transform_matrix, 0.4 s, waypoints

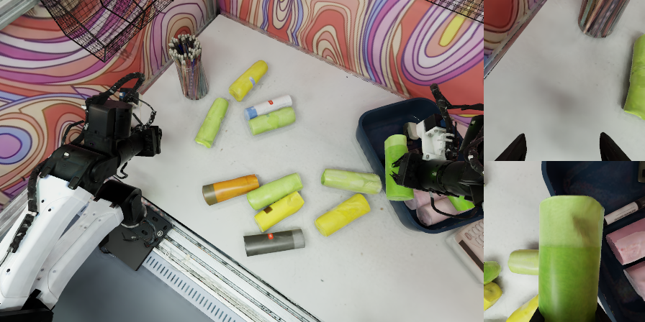R 403 -182 153, 31 31 -90, 40 -90 -18, 33. L 179 378 114, 60 33 -73, 49 -87 1, 60. Camera 42 -5 699, 32 22 -92, 55 -84 -1
right matrix: 0.863 0.400 0.307 0.403 0.305 -0.899 0.314 -0.182 0.402 -0.177 -0.898 0.153; gripper: 0.033
left matrix: 0.635 0.491 0.596 0.179 0.366 -0.871 0.328 0.378 0.680 0.010 -0.733 0.114; gripper: 0.060

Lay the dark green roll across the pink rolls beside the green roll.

right matrix: 0.636 0.759 0.139 0.437 0.652 -0.625 0.430 -0.291 0.413 -0.183 -0.892 0.125; gripper: 0.000
left matrix: 0.636 0.491 0.596 0.179 0.366 -0.871 0.327 0.377 0.679 0.010 -0.734 0.114; gripper: 0.061
